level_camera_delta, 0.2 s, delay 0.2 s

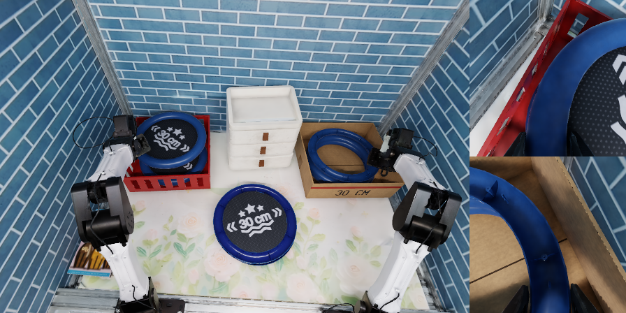R 591 785 603, 24 80 55, 92 0 -39, 36. L -353 735 607, -20 76 62, 86 -17 48, 36. Camera 885, 2 79 62, 100 -3 0

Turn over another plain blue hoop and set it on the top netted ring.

R497445497498500501488 L500560507505500500464
